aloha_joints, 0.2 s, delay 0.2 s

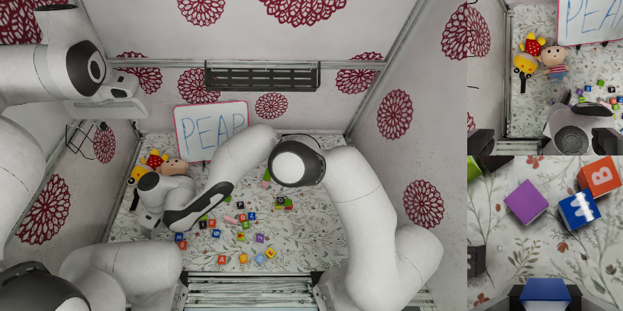R joints 33 56 41 -95 -48 133 -105, 242 321 38, -1 2 -100, -91 42 1, 29. L joints 4 -40 5 -136 3 96 52, 331 374 466, 0 0 -100, 1 -100 0, 78. Camera -125 62 888, 64 -1 -77, 0 -100 0
[0.076, -0.702, 0.096, -2.381, 0.060, 1.676, 0.913, 1.00, 0.581, 0.984, 0.720, -1.654, -0.830, 2.326, -1.827, 0.37]

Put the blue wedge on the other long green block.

[0.076, -0.702, 0.096, -2.381, 0.060, 1.676, 0.913, 1.00, 0.429, 0.807, 0.762, -1.871, -0.761, 2.343, -1.699, 0.24]
